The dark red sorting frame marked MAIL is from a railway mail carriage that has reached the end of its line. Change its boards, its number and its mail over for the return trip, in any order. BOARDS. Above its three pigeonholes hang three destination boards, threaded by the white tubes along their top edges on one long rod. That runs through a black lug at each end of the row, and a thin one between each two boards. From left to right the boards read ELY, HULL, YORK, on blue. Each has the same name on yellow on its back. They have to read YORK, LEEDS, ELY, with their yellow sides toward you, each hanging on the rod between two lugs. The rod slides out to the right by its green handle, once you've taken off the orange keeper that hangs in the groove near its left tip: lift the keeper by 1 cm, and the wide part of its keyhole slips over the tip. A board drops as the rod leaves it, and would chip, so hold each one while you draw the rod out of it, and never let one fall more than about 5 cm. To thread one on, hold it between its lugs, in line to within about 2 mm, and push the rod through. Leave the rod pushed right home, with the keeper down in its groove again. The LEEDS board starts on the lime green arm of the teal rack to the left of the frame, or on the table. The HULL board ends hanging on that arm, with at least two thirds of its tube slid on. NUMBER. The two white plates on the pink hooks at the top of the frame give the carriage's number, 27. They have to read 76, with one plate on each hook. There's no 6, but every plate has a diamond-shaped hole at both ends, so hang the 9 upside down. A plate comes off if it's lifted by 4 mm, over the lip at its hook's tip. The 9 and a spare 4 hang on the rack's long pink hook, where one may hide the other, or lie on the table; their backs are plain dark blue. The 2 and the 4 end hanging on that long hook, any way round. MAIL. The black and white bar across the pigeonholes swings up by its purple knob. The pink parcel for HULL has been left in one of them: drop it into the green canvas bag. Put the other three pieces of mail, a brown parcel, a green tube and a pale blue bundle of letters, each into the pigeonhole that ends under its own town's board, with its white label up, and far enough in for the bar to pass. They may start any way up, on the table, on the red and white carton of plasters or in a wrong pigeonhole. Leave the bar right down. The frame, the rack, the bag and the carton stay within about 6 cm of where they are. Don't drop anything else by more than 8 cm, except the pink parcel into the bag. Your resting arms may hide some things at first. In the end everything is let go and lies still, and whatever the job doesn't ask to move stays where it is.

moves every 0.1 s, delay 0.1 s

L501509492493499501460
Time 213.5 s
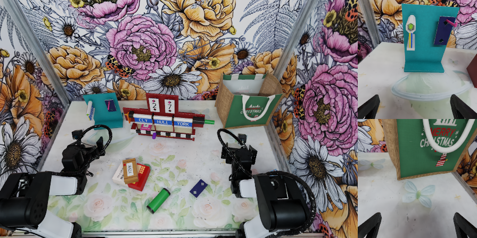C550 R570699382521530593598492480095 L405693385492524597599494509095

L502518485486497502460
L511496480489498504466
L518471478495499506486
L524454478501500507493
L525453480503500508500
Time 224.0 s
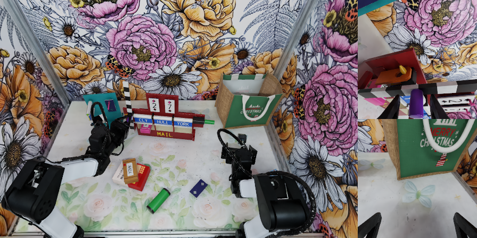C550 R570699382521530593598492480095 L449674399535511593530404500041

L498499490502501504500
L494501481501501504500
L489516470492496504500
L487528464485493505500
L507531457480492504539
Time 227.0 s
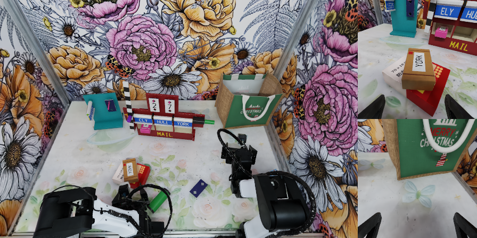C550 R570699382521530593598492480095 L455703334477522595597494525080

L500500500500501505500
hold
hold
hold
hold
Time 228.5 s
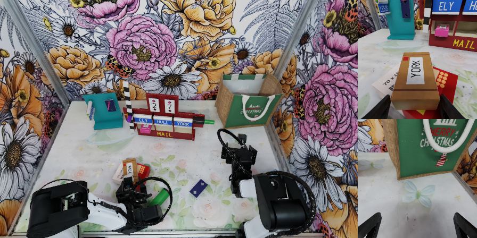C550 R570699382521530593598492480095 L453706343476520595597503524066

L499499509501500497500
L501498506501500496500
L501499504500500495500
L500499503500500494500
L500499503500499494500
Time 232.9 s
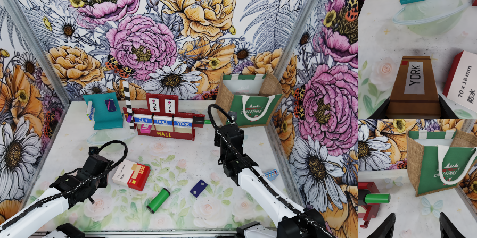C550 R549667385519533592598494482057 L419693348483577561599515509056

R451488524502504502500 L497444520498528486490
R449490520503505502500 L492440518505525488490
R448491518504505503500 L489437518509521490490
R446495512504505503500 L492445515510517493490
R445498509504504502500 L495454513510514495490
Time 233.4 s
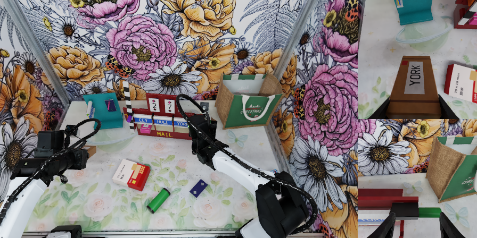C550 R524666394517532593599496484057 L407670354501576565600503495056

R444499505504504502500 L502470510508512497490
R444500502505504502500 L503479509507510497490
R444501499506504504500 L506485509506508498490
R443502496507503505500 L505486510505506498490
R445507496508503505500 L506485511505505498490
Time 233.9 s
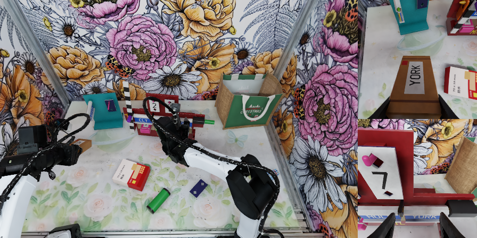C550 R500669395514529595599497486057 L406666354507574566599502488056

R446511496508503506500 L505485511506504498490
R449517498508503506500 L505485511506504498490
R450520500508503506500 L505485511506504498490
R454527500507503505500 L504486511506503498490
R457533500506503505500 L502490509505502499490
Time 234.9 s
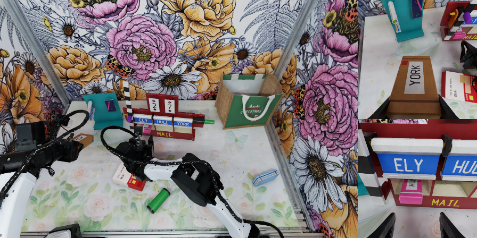C550 R462698392509523597600499491057 L408662357511571570599500484056

R494512515503502502500
R499506518503503501500
R501503518502503501500
R504501514502503500500
R503500509
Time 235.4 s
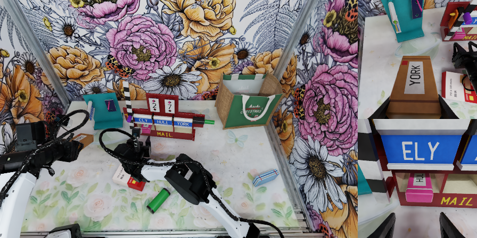C550 R461701396510521597599502490057 L408662357511571570599500484056

R501501505
R500502503
R500502503
R500502503
R501502503
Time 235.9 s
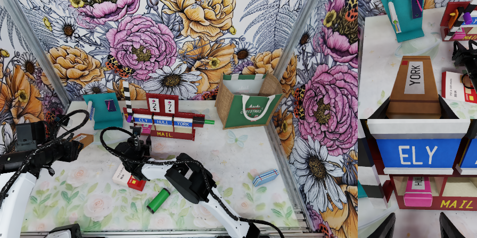C550 R460701397510520597599502490057 L408662357511571570599501484056

R501501502
R502500502
R502499501
R502499501
R502499500
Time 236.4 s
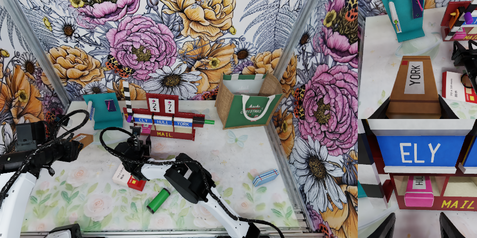C550 R461701397510520597599501489057 L408662357510571570599501484056

hold
hold
hold
R501503510499500500509
R501507520499499499509
R502509525499499499505
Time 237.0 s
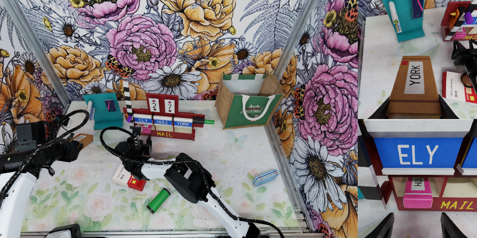C550 R461701398511520597599502488063 L408662357510571570599501484056

R502512525
R500510520
R497506517499498500500
R495503510
R494502505
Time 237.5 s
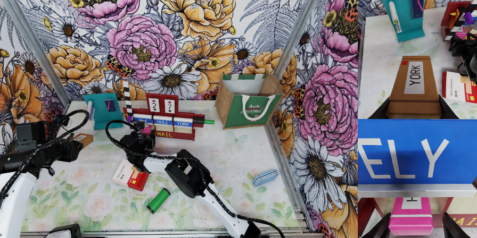C550 R464704409514519597599501485066 L408662357510571570599501484056

R495504500499497499500
R495505499499497499500
R495505499499497499500
R495505499499497500500
R496504499499497500500
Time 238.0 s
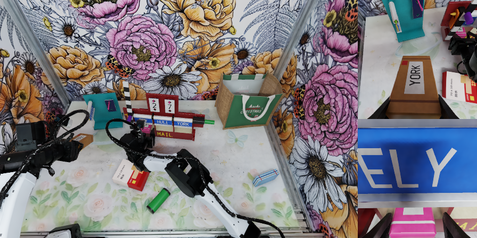C550 R463704409513519597599501486066 L408662357510571570599501484056

R497503499
R498502499
R498502499
R498502499
R499501499
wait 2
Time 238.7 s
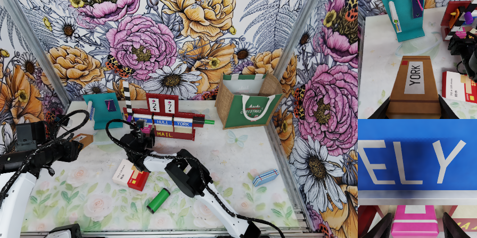C550 R463704409512520597599502487066 L408662357510571569599501484056

R500501499499500499471
R500501499499500499471
R502501500499501499485
R502501500499501499490
R502501500499501499490
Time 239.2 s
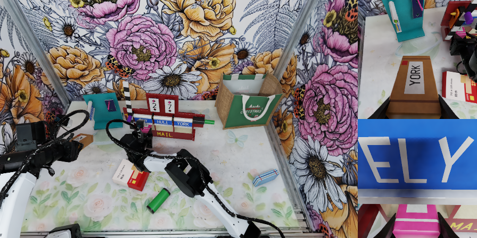C550 R462704409511520597599502489047 L408662357510571569599501484056

R502501499499501499490
hold
hold
hold
hold
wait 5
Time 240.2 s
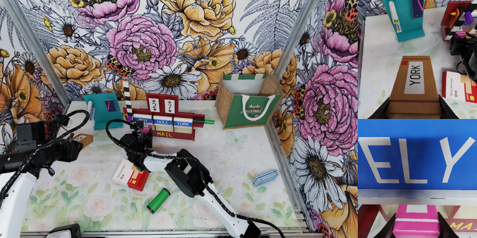C550 R462704409511520597599501488047 L408662357510571569599501484056

R499495496500501500490
R498489493
R499487482501502502490
R500487471502502502490
R498488463502502503490
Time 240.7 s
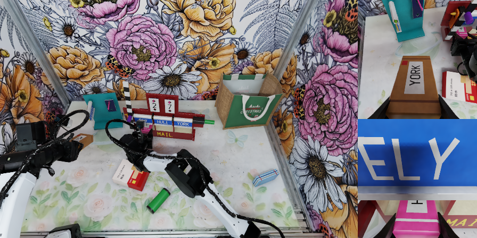C550 R464704406515521597599499485047 L408662357510571569599501484056

R494488461503500503490
R492489461503500504490
R493490462502500503490
R491490462501498502490
R488491462500495500490
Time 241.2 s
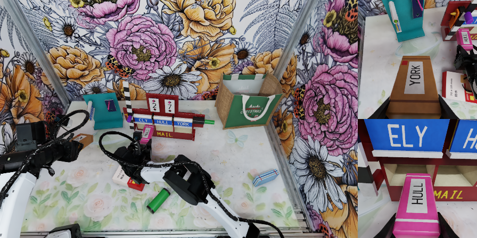C550 R463705390516521596599496484047 L408662357510571569599501484056

R481493463497487493490
R475488466495481489490
R478489478492475480490
R481489489490471475490
R484489494490468471490
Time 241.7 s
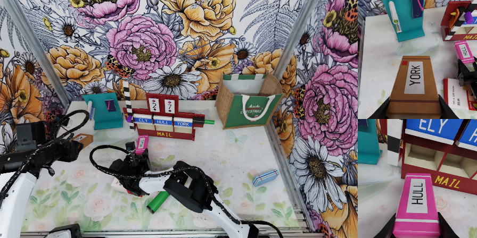C550 R459707378503530595597474505047 L408662357510571569599501484056

R483489493490466470490
R483488492492465470490
R483487491493465471490
R480477493497466477490
R477465496500468482490
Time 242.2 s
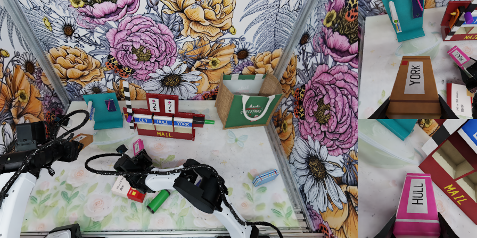C550 R458708375486546588573445540047 L408662357510571569599501484056

R475455501503472488490
R474447505505475492490
R472436511508479498490
R471427514510481502490
R471418516513484506490
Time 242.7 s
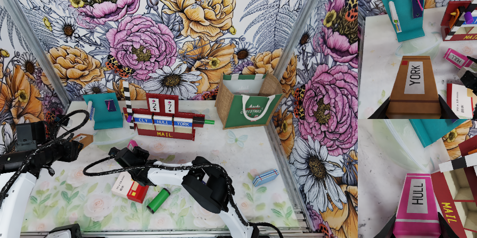C550 R453700375473554580542432560047 L408662357510571569599501484056

R472413517514486508490
R475409517515487509490
R478407516515488510490
R482406515516488510490
R485405513517488510490
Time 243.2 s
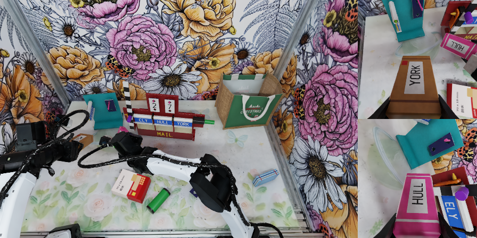C550 R447680380463546580535427559047 L408662357510571569599501484056

R488403511518489510490
R490402509518489509490
R492400507519489509490
R496399505519490509490
R500398503520490509490
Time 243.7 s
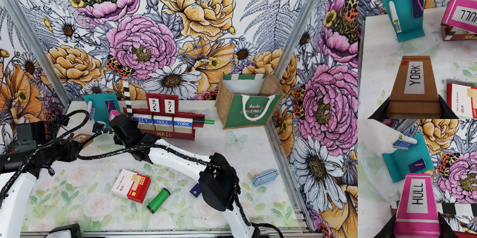C550 R444661384455537581530421553047 L408662357510571569599501484056

R502398502520490509490
R505398500521491509490
R508399498521491509490
R513406499520492508490
R517411501519493508490
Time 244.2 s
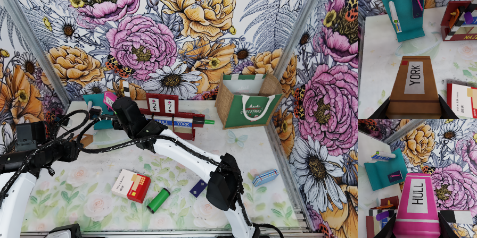C550 R445639387449526582526414543047 L408662357510571569599501484056

R523420506518495507490
R527428510517497505490
R532438516516498504490
R535445520515499503490
R538454523513500502490
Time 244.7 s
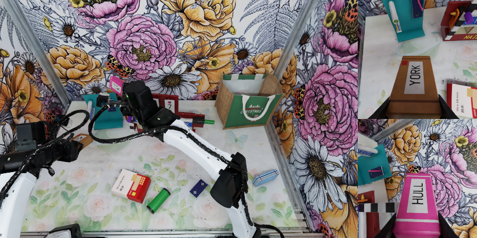C550 R455627395448520583522409535047 L408662357510571569599501484056

R542461527512502500490
R544467528511503499490
R545470527510503498490
R544471524510502498490
R546473524510502498490
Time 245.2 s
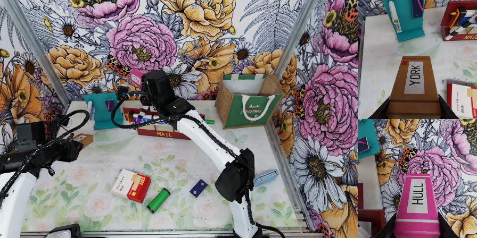C550 R473629408458525587515407534047 L408662357510571569599501484056

R546473522510502498490
R546473520509501498490
R545472518510501498490
R544471516510500498490
R544470515510500497490
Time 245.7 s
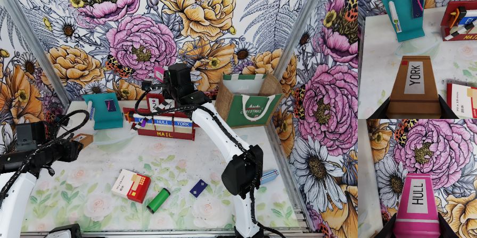C550 R494634420468531590509407536047 L408662357510571569599501484056

R544469514510500497490
R545470512510500497490
R545470510510500497490
R545470509510499497490
R545470508510499497490
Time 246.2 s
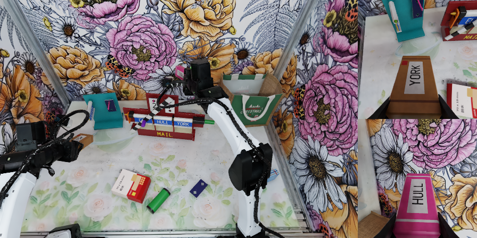C550 R513637427477536590504408538047 L408662357510571569599501484056

R545471507510499497490
R545473505509499496490
R545472503509499496490
R545472503509499496490
R545472501509499496490
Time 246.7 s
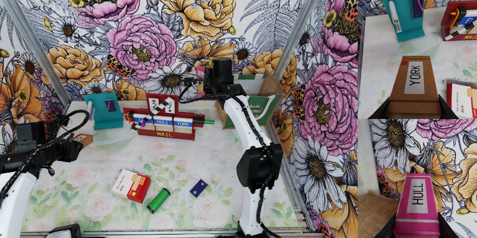C550 R538641431487542590500409542047 L408662357510571569599501484056

R545473500509499495490
R545474498509499495490
R545473497509499495490
R545473495509499495490
R545473495509499495490
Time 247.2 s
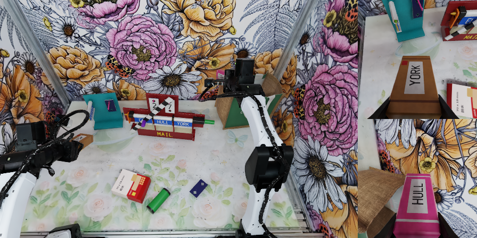C550 R558644431495546589498411546047 L408662357510571569599501484056

R545473493508499495490
R545474492508499495490
R542473491508499495490
R538472492509499495490
R531468498512498495490
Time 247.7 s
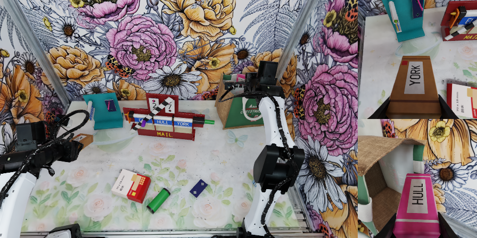C550 R582647428504551586498414551047 L408662357510571569599501484056

R527465504514497495490
R520469510515497495490
R515473515515497495490
R506484523514496496490
R499497529511495497490
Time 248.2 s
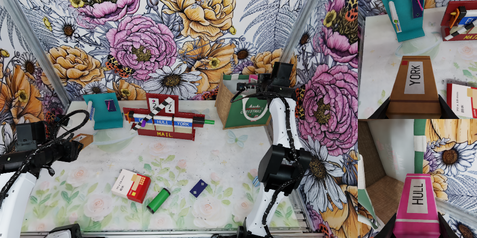C550 R591646427508549587497413549047 L408662357510571569599501484056

R497499526510495497490
R497493521510495497490
R498482514511495497490
R497474513513495497490
R497475512512495497490
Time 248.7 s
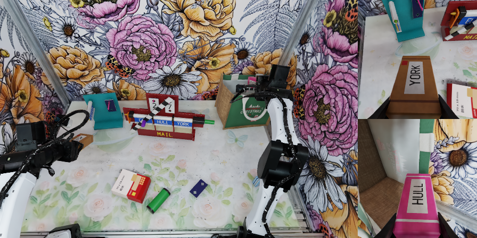C550 R592652430507550586497414550047 L408662357510571569599501484056

R496475512512495497490
R497477511511496497490
R498480509509498498490
R500484507507499498490
R501488505505500499490
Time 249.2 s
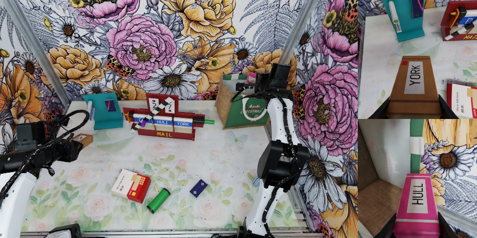C550 R591648433505543590494410544047 L408662357510571569599501484056

R501492503504500499490
R501495502
R501497501
hold
hold
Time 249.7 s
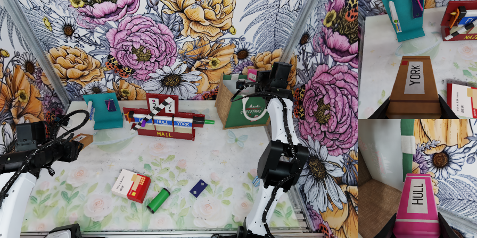C550 R591645434505540592493409540047 L408662357510571569599501484056

R500506502
R500510505498500501490
R500510504
R500510503
R500505500
hold
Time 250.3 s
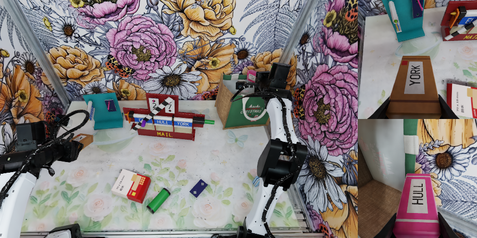C550 R592647435505541591493409541047 L408662357510571569599501484056

hold
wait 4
R500501499499500500525 L490504480493489499490
R500501499499500500525 L481509461486477498490
R500501499499500500517 L472501444485468498490
L466489436488462500490
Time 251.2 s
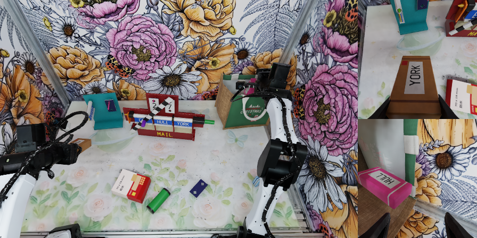C550 R592648435505541591493409541071 L405665350503578563600498497056

R499503497498500500500 L466479442493464501490
R499505496497500501500 L470476448496467502490
R503491487498501500500 L477483461497475502490
R507477478500502500500 L483488470497481501490
R497459467505501498500 L489495483497489500490
